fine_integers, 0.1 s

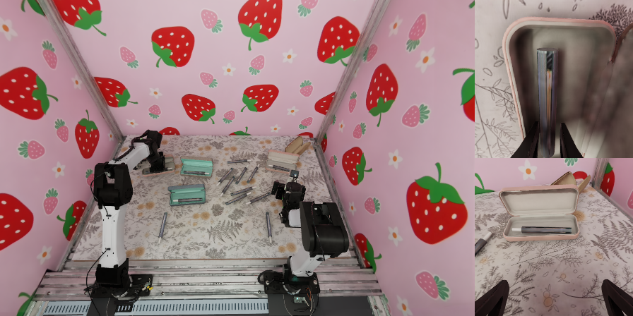R 390 -346 67, 89 -19 -42, -23 -97 -4, 96. L 517 277 19, 24 4 -97, 95 18 25, 22. Camera -148 -78 893, 65 -3 -76, -2 -100 3
38974,-34629,6721,25547,-3316,16365,9620,51666,27680,1940,18877,22859,2823,2234

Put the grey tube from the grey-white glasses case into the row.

38974,-34631,6723,25546,-3317,16366,9620,51609,27782,1822,18914,22890,2856,1898
